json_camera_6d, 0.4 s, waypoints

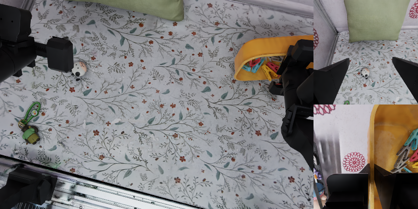R 357 -145 647, 18 -85 50, 2 51 86, 3. L -243 -150 536, 19 -54 82, 97 24 -7, 85. Camera 760, 1 -24 -97
{"right": {"position": [0.357, -0.145, 0.647], "rotation": [0.983, 0.144, -0.113, 0.023, 0.514, 0.858], "gripper": 0.003}, "left": {"position": [-0.243, -0.150, 0.536], "rotation": [0.157, -0.806, -0.571, 0.970, 0.235, -0.066], "gripper": 0.085}}

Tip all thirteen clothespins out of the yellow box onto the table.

{"right": {"position": [0.383, -0.128, 0.642], "rotation": [0.982, 0.182, -0.058, -0.003, 0.320, 0.947], "gripper": 0.000}, "left": {"position": [-0.243, -0.150, 0.536], "rotation": [0.157, -0.805, -0.572, 0.970, 0.235, -0.066], "gripper": 0.085}}
